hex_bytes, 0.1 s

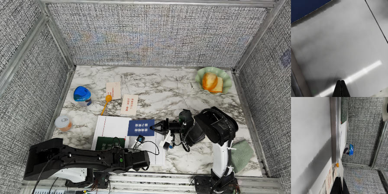R 36 865 385, -99 16 6, -16 -99 1, 1. L -46 893 247, 23 87 43, 88 0 -47, 0. Camera 933, 0 83 56, 100 0 0

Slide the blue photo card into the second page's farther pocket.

80081282C800800800FFF8038027F780C807803FFF
